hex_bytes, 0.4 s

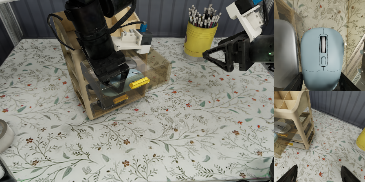R 203 266 420, -65 43 63, 71 5 70, 72. L -52 308 346, 21 98 6, 46 -5 -89, 57. Camera 497, 1 70 71, 100 -1 0

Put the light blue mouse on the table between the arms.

8008008008008008002E57D782A54192081B90678B
